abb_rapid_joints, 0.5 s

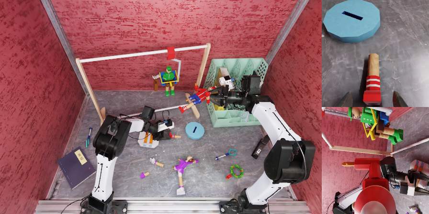R joints -1 98 86 -26 -67 43, 423 -158 315, 33 91 -25, 11 -30 -95, 26. L joints -22 124 74 -10 49 54, 376 12 35, 0 -82 -57, -100 1 -1, 48. Camera -119 73 890, 63 -1 -77, 0 -100 2
T_ROB_R: MoveAbsJ [-0.9,97.6,86.2,-26.2,-67.4,42.8], vmax, fine, tool0;
T_ROB_R: g_MoveTo 25.7;
T_ROB_L: MoveAbsJ [-22.0,123.9,73.5,-10.3,49.3,54.3], vmax, fine, tool0;
T_ROB_L: g_MoveTo 47.5;

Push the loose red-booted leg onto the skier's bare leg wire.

T_ROB_R: g_MoveTo 0.0;
T_ROB_L: MoveAbsJ [-22.0,123.9,73.1,-9.5,48.7,53.6], vmax, fine, tool0;
T_ROB_L: g_MoveTo 46.9;
